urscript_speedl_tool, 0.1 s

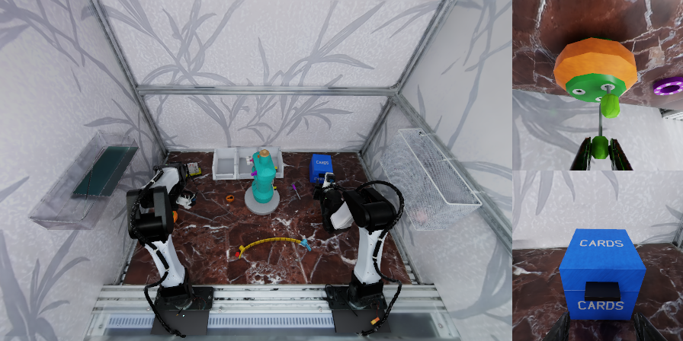R 327 806 590, 11 15 98, 99 0 -11, 52. L -393 796 429, -55 81 -20, 35 1 -94, 12. Camera 887, 1 77 63, 100 -1 0

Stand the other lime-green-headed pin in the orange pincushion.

speedl(in_tool([0.000, 0.000, 0.000, 0.00, 0.00, 0.00]), a=5) # right
rq_move(107) # right
speedl(in_tool([0.016, 0.001, 0.022, 0.00, 0.00, 0.00]), a=5) # left
rq_move(240) # left
